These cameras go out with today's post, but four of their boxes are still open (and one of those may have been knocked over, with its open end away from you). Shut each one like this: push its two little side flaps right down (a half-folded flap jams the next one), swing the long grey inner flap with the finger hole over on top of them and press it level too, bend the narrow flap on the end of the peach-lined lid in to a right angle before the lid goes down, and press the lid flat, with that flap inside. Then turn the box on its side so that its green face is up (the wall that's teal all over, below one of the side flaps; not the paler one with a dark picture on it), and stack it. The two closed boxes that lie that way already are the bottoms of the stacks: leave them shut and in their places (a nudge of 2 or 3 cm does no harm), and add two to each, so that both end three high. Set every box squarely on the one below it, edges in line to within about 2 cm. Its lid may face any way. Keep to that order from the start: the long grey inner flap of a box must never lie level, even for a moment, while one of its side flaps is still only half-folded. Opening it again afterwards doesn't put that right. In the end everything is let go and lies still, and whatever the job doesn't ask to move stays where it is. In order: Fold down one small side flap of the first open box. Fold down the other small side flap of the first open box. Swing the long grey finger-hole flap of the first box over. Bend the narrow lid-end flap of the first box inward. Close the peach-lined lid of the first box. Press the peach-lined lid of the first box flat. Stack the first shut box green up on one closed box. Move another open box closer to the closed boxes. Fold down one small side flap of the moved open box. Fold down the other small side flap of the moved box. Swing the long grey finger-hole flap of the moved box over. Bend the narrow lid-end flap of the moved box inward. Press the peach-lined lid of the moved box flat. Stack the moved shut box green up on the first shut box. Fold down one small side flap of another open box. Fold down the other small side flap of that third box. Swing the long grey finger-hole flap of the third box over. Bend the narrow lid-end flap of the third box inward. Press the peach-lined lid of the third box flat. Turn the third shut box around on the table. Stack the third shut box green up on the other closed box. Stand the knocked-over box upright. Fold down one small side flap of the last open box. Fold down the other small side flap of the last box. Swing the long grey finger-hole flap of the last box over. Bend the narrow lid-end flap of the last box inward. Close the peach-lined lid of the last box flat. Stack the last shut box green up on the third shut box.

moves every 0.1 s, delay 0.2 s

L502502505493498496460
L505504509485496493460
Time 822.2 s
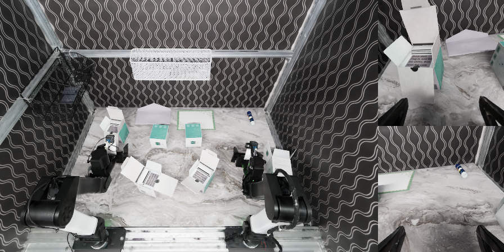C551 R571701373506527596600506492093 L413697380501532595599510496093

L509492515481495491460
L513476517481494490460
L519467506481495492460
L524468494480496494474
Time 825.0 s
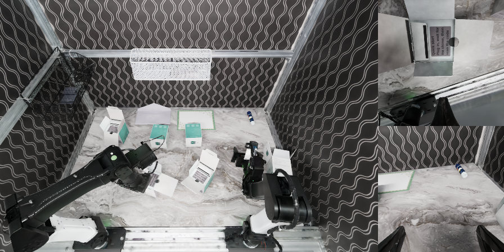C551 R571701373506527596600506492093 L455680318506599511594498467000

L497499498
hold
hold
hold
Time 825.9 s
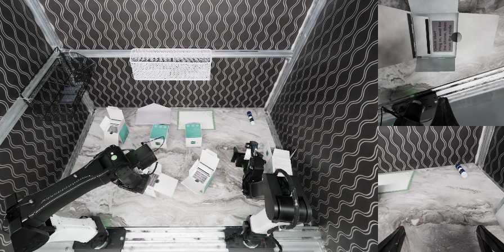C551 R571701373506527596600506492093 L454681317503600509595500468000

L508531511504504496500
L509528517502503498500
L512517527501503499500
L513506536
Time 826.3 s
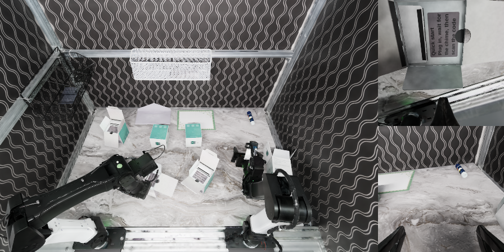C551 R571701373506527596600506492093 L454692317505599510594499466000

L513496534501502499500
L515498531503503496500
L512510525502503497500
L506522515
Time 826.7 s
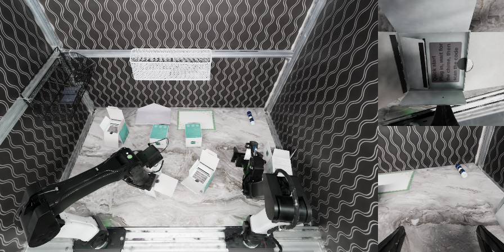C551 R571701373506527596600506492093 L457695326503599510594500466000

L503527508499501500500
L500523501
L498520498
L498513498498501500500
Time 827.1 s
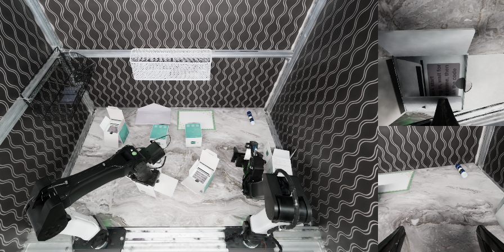C551 R571701373506527596600506492093 L459699330504599511594500466000

L498509498
L496502496497501502500
L494494494496501503500
L494471496496501503500
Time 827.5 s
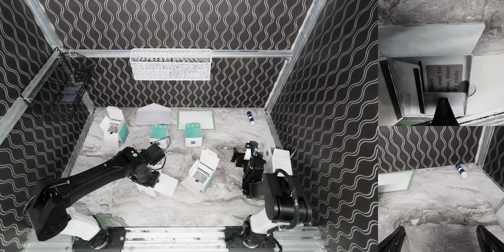C551 R571701373506527596600506492093 L459701330504599511594500466000

L495450498496502503500
L501451511497502501500
L502466519496502502500
L503484524494502504500
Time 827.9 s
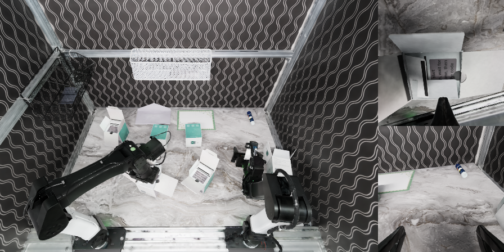C551 R571701373506527596600506492093 L460689332504599511594500465000

L502495518494503504500
L506502521497503502500
L508508525499502500500
L513513535500502499500
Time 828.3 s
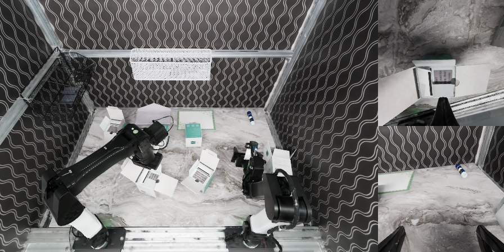C551 R571701373506527596600506492093 L463682340502600509594501466000

L512513531
L513520530502502497500
L513526527504502495500
L514533530504501495500
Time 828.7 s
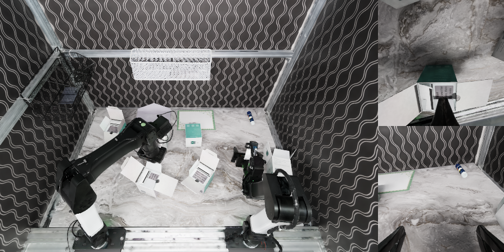C551 R571701373506527596600506492093 L466685349501600508594502466000

L511530523503501496500
L504530509500501499500
L497528495498501500500
L491514483
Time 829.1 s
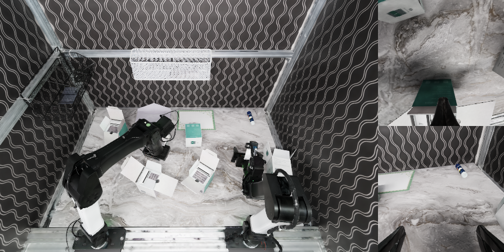C551 R571701373506527596600506492093 L469693355504599512594500466000

L490499476
L488483468501500498500
L486477462501499498500
L488484468
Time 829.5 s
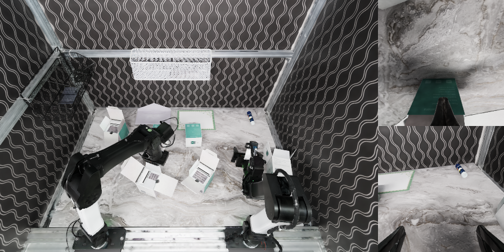C551 R571701373506527596600506492093 L466698351502600508594501466000

L490503472500499499500
L491520475501499499500
L492528480
L498524491502500498500
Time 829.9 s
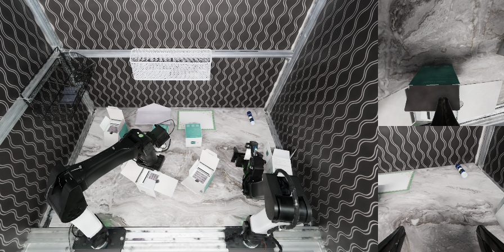C551 R571701373506527596600506492093 L463694342504599510594500466000

L502516502503500497500
L502513503503501498500
L500508501
L500507501501501499500
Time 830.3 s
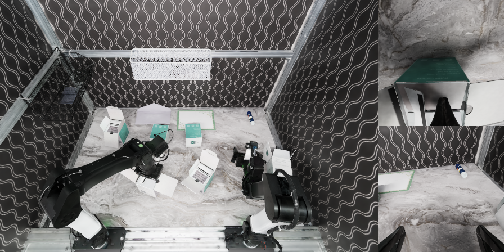C551 R571701373506527596600506492093 L461701338503600509594500466000

L497500498499501501500
L495493495498501502500
L493472491500500502500
L491453488502499501500
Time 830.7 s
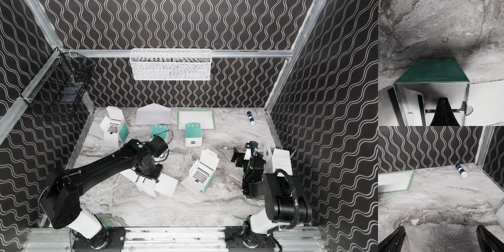C551 R571701373506527596600506492093 L461701337503600509594500466000

L490454482509498498500
L488465477513498497500
L486480474513497497500
L487494481510496499500
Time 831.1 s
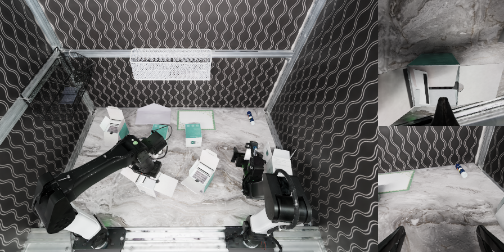C551 R571701373506527596600506492093 L461689335505599514594500466000

L491502488507497500500
L494504492506498500500
L497504494506499499500
L498503494506500498500
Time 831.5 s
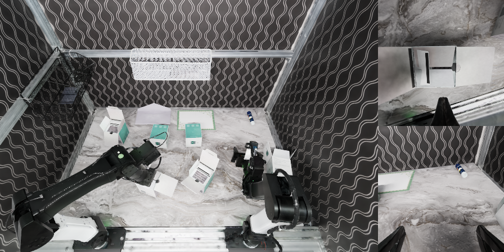C551 R571701373506527596600506492093 L458685327508597522594500467000

L499502495506500498500
L499502495506500498500
L500502495506500498500
L499502498505500498500
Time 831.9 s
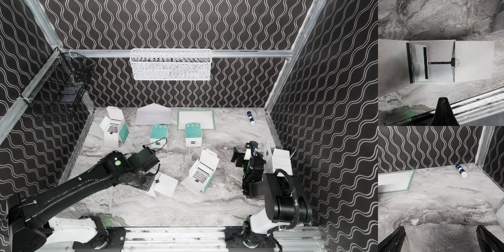C551 R571701373506527596600506492093 L458685324509596525594500466000

L499502501504499499500
L499502504503499499500
L499503504503499500500
L499503503
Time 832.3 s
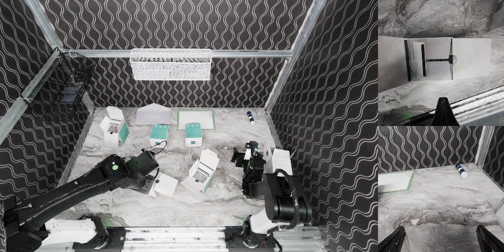C551 R571701373506527596600506492093 L458685323510596527594500465000

L499503503
L499502502
hold
hold
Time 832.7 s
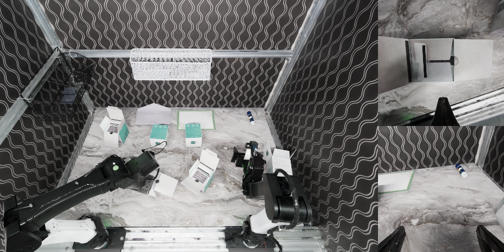C551 R571701373506527596600506492093 L458685323510595528594501466000

hold
hold
hold
hold
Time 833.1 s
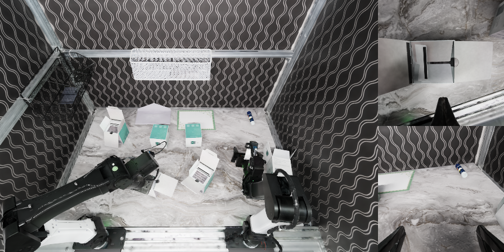C551 R571701373506527596600506492093 L458685324510595530594501466000

L503501494507498497500
L506502488515496493500
L511505482521494490500
L516504485525492487500
L522510490526490486500
L526516493527490486500
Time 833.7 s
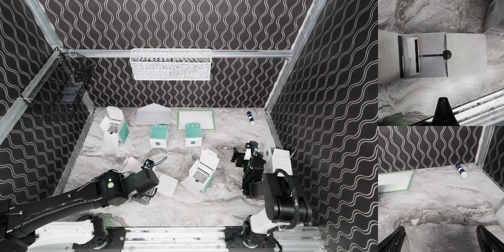C551 R571701373506527596600506492093 L460688317516590541593501463000

L520510500521490488500
L522512502521491487500
L525514502522491485500
L521515500520494488500
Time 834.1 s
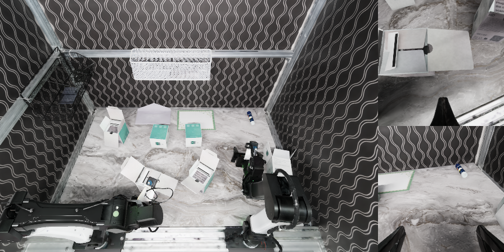C551 R571701373506527596600506492093 L466694311523577560594500465000

L521519502520495488500
L523519506522495485500
L519516507519495488500
L516519509517497490500
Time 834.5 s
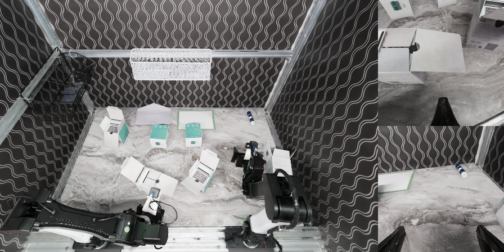C551 R571701373506527596600506492093 L472702309527563573594498467000

L516518512516498490500
L515520522510501496500
L517518530504504502500
L520499538503502501500
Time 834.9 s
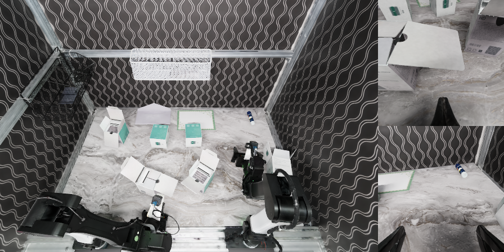C551 R571701373506527596600506492093 L474711311529550582594498467000

L522490538503503502500
L517472519507503504500
L513456502510503504500
L505445495506503504500
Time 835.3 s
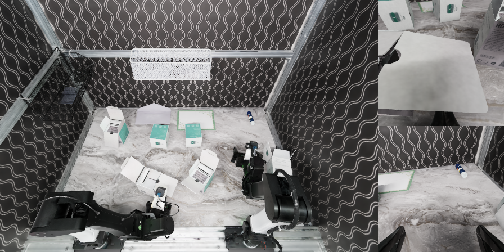C551 R571701373506527596600506492093 L476712322527546585595499470000

L493442500503502505500
L473459510500500508500
L460477515499501511500
L462493514499502513500
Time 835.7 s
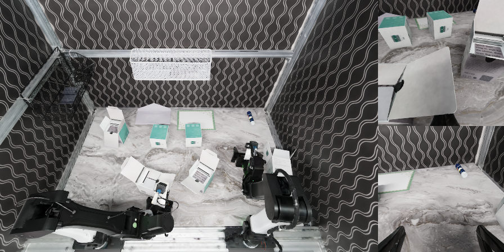C551 R571701373506527596600506492093 L479696321532541585594496466000

L463498511498504512500
L465497510498505510500
L470495509498505508500
L473502511499505505500
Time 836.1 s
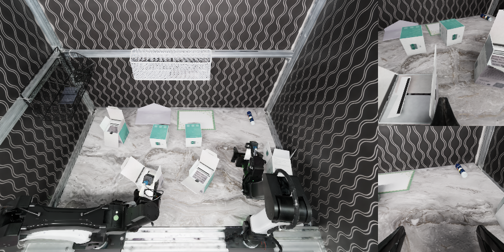C551 R571701373506527596600506492093 L467688326529542586595499468000

L475512512500505504500
L480526511500504501500
L490527509502504497500
L503523505501504497500
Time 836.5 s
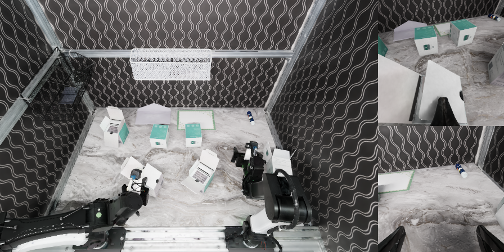C551 R571701373506527596600506492093 L455689330528542586595500470000

L509518503501503498500
L511509502501503497500
L509509501500502498500
L505509499
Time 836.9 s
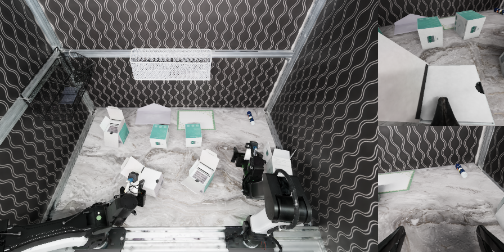C551 R571701373506527596600506492093 L452697331528541587595499470000

L503509498498502503500
L501504497497502506500
L500498495496502508500
L500477494495501505500
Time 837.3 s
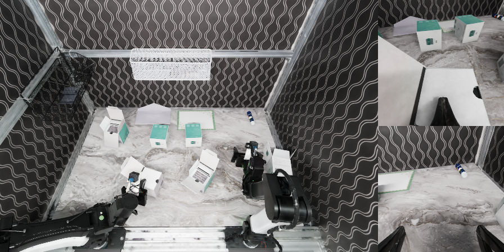C551 R571701373506527596600506492093 L453697332529539588595497470000

L500457494495500500500
L500454498493497490500
L500465501491495484500
L499480503487495482500
